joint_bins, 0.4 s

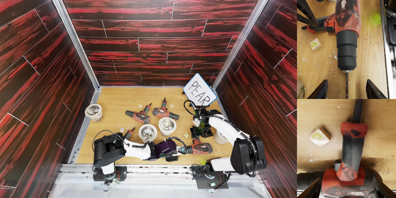R joints 9 80 53 -67 0 4, 197 -269 82, -9 -1 -100, 10 -100 0, 80. L joints -77 98 45 12 -4 16, 113 -115 63, 24 -71 -66, -96 -10 -24, 57. Camera -134 62 897, 63 0 -78, 0 -100 -1

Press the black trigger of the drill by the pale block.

128 131 116 146 128 129 215 128 128 128 128 128 128 158
